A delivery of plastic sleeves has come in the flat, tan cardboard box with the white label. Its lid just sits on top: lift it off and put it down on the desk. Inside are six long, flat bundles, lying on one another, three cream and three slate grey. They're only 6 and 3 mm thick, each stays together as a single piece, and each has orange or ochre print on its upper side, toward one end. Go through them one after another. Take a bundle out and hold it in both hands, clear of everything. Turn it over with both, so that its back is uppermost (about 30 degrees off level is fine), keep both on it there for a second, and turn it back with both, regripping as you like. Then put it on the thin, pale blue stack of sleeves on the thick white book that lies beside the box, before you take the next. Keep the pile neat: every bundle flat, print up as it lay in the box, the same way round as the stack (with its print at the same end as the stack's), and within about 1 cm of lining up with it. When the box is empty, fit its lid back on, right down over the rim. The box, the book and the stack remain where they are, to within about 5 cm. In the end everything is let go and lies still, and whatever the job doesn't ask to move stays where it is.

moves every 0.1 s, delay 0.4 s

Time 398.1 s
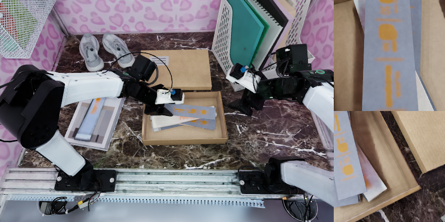C561 R546635343442573537542488590089 L497656343565576500483514402044

R455514498492483498500 L489474484491498497500
R457511501493484498500 L498483482493501496500
R458511501494484499500 L502484486496501495500
R466507501496488500500 L505482489498502494500
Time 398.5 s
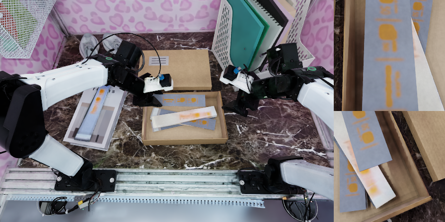C561 R538638342439575525530494595089 L486646348561579502496506400044

R473504500498490500500 L506481491499501493500
R478499500500492501500 L506482493499501493500
R478498500501492501500 L506485495499501494500
R486500500500495501500 L505491496498501495500
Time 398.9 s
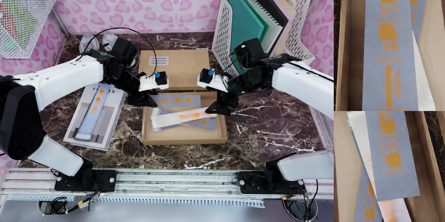C561 R524642342438578506512502599089 L484646346559581499496501400044

R493501499500497501500 L504496498498500497500
R498501500 L502499498
hold
hold
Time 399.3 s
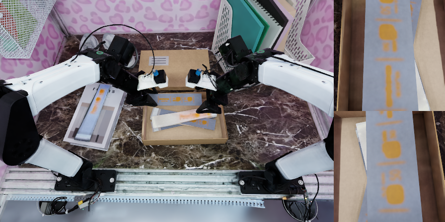C561 R517641342438578501504502600089 L485642344562578498495502400044

hold
hold
hold
hold
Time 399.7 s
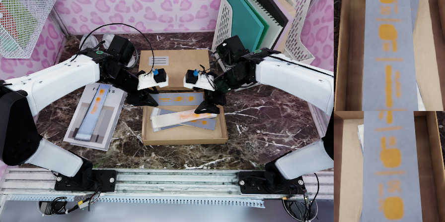C561 R517642342438578501504502600089 L485641344564577497495500400044

hold
hold
hold
hold
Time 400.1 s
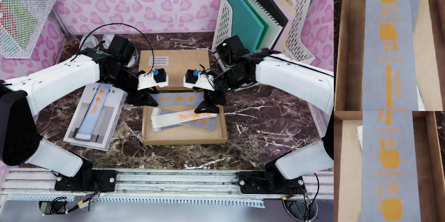C561 R517641342437578501504502600089 L485641344564577497496500400044

hold
R501501500499500500460 L499502500500500501490
R501501500499500500460
R501501500499500499460
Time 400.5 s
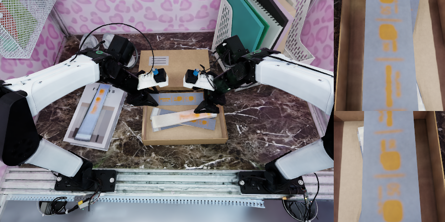C561 R517641342437577501503501600089 L485641344564577497496500400044

R501500499500500499475
R501500498499501499482 L499501501
R501500499499501499482
R501500499499501499482
